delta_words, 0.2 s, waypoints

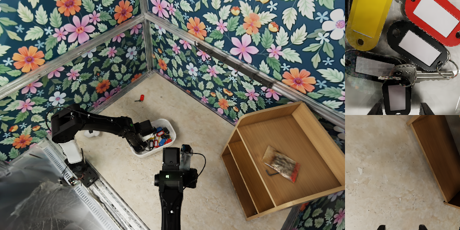R 80 795 242, 50 82 30, 86 -43 -27, 32. L -168 990 454, 10 99 7, 61 0 -79, 33. Camera 1010, 0 83 56, 100 0 0

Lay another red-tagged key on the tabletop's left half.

R right 0 tipaway 0 open 1 L up 7 tipright 1 close 1
